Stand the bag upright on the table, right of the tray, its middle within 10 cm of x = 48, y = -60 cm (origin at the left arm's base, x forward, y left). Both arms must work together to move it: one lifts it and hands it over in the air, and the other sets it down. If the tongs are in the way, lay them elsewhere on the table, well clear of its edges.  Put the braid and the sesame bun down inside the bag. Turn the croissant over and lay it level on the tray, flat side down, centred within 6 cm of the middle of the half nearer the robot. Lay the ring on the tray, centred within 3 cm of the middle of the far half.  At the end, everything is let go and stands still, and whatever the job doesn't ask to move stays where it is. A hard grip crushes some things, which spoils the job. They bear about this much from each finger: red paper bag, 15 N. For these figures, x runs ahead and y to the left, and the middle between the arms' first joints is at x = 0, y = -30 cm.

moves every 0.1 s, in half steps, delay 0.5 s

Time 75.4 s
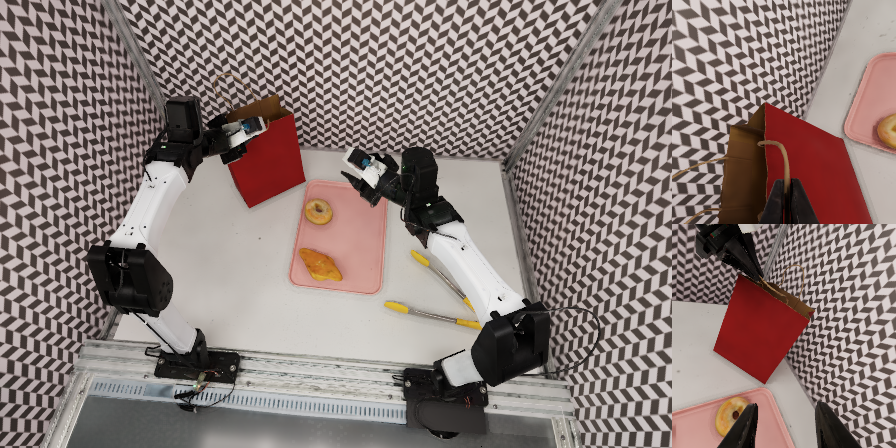C560 R504658381428524565552456573040 L448663411561544566535560428003

R498440498509490517500 L517462440477498486500
R500442498509492515500 L519464440477498486500
R500440498509492517500 L528440427481492484500
R500438496511490517500 L540428419482488481500
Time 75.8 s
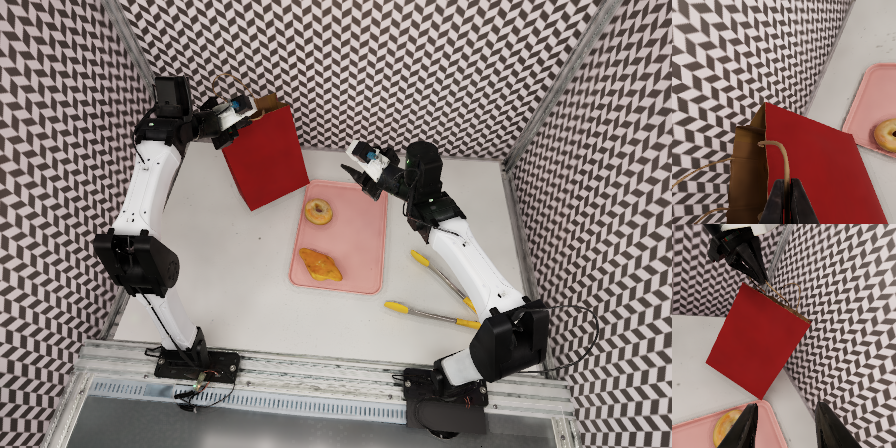C560 R504654382425518563552458574040 L446656414563546563537553424003

R500438496511490515500 L540430419483486483500
R502438498509490515500 L544432420480484480500
R502436498509490517500 L544440426476482478500
R502442496509492515500 L535454443476484480500
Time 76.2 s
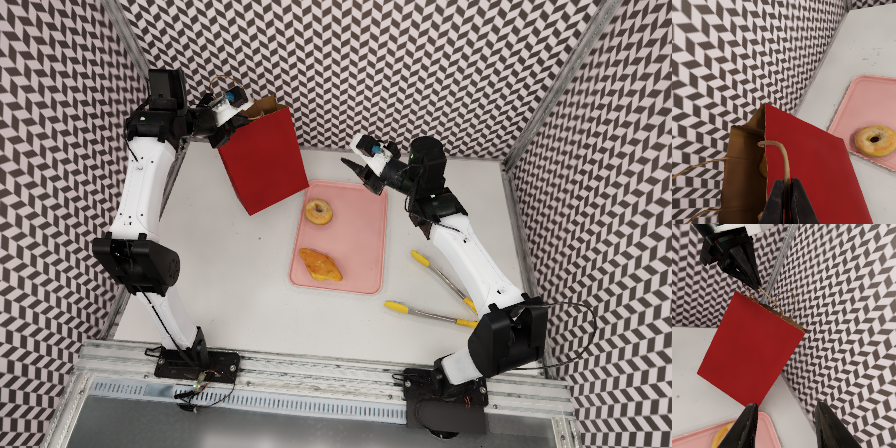C560 R504650383422514561552459575040 L446653409564549559541543420003

R501454492507494511500 L544456444474484478500
R499462490507496507500 L552454446472482474500
R501466492506496505500 L542462452478484478500
R501468492506496505500 L550462454476484476500
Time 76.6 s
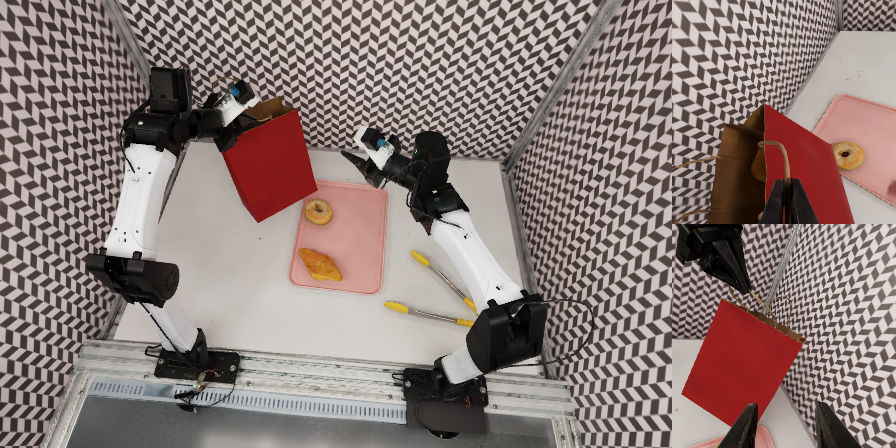C560 R504645384420508559552461576040 L454645399564549558548533419003

R501470492506498505500 L555464457474484474500
R502472494506498505500 L541466467478486478500
R503474494506498503500 L552468468478486474500
R503478494 L558476473474486472500
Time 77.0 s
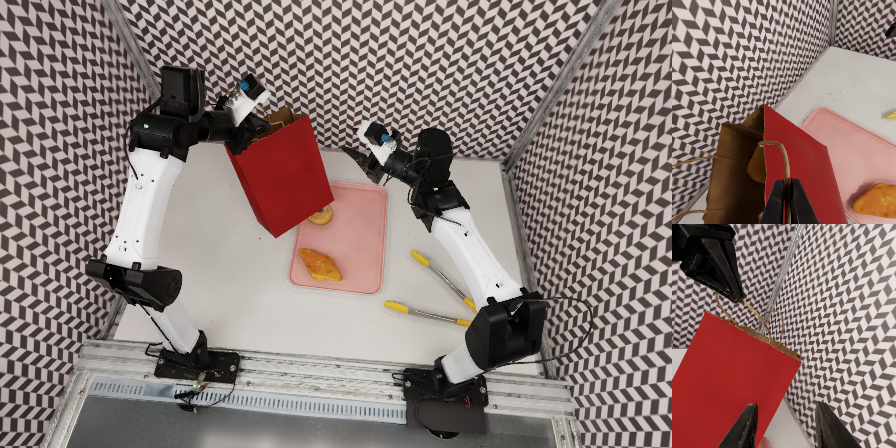C560 R504642385418504558552462576040 L461641393565551556555519419003

R502486496 L549482480476486476500
R500494496 L551476482478488478500
R500498496 L543476490482488477500
R500498496 L542480493482488479500
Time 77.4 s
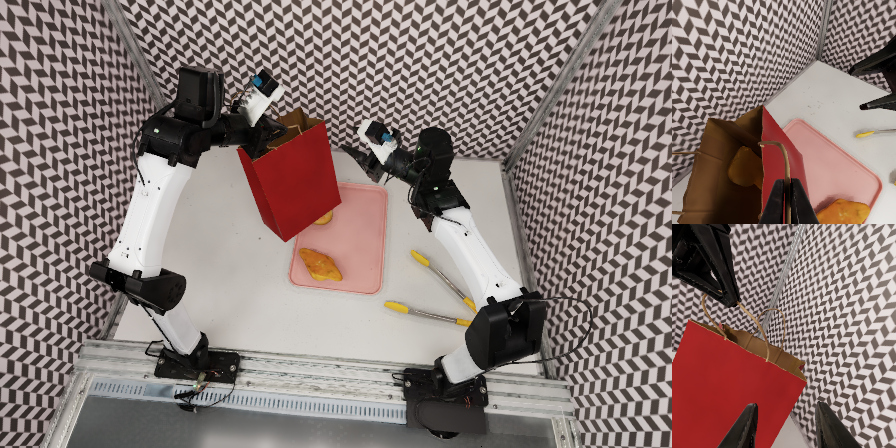C560 R504641384418502557552462577040 L472637386568550554561502421003

L536490495483490483500
L530490500489492487500
L524488502491492489500
L520486502493494491500
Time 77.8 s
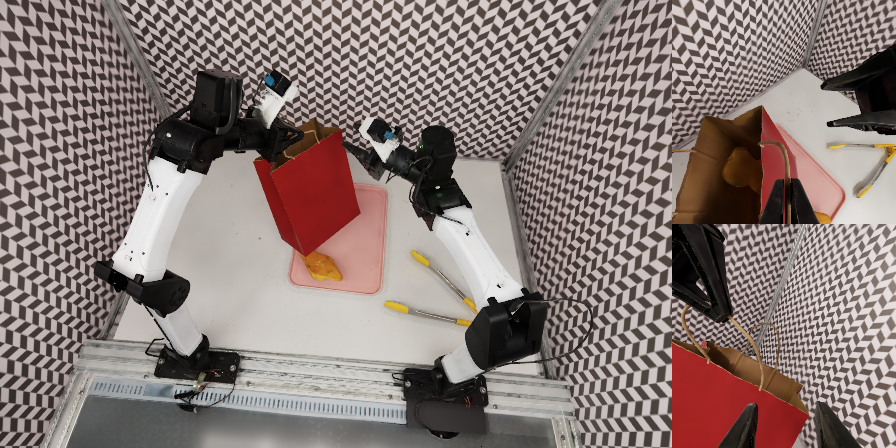C560 R504639384417501556552461576040 L481634381571549551564486424003

L522484502495496490500
L522488500495496490500
L520492498493496491500
L520492498493496491500
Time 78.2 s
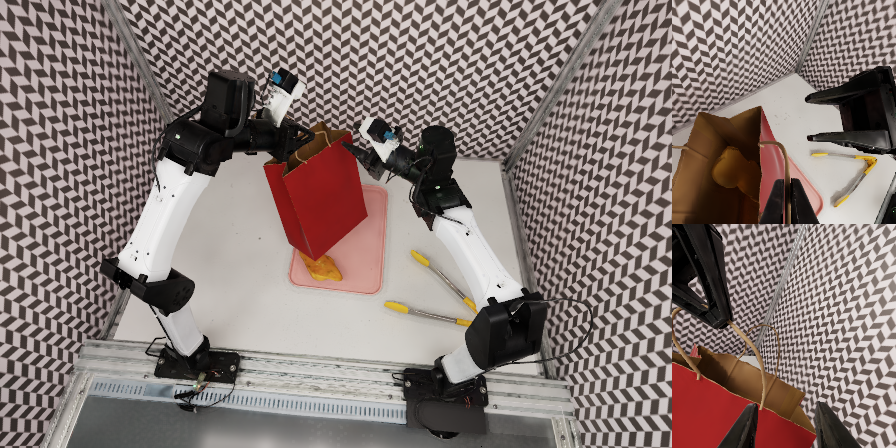C560 R504639384417501556552461576040 L486634379572548550566475429003

L516492503497498492500
R500504502 L512492505
R500504502 L509492507
R500504502 L507494507
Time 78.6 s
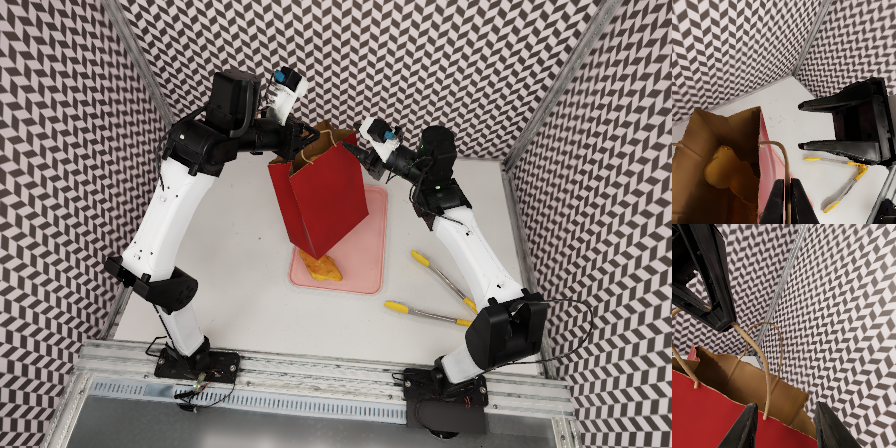C560 R504639384417501556552461576040 L488632379573547550566471431003

R500504502 L507494507
R500504502 L507496507
R500504502 L506496505
R500504502 L506498505
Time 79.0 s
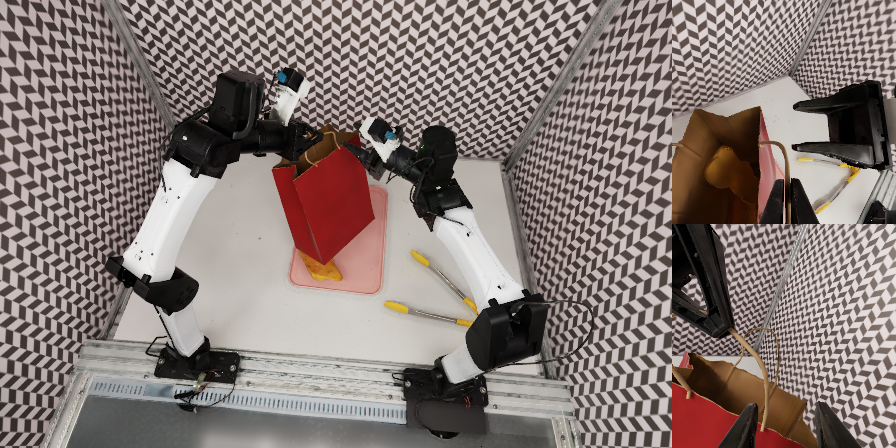C560 R504638384417500556552460576040 L490632377574547549566467433003

R500504502 L504500504
R500504502
R500504502 L500496500
L498494498
